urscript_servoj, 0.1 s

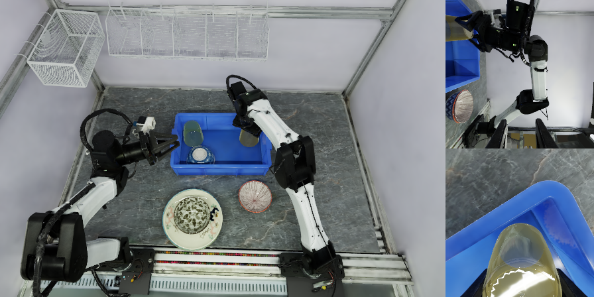R joints 27 140 131 -71 17 55, 481 -113 87, 28 -17 -94, -51 -86 1, 65. L joints -1 74 32 43 68 -90, 302 138 266, 34 -94 0, 0 0 100, 28. Camera -104 -15 930, 50 1 -86, 3 -100 1
servoj([0.4651, 2.4396, 2.2803, -1.2372, 0.2891, 0.9558]) # right
rq_move(80) # right
servoj([-0.0261, 1.2938, 0.5669, 0.7450, 1.1893, -1.5770]) # left
rq_move(178) # left

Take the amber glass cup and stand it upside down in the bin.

servoj([0.4623, 2.4383, 2.2596, -1.2178, 0.2696, 0.9566]) # right
rq_move(51) # right
rq_move(177) # left
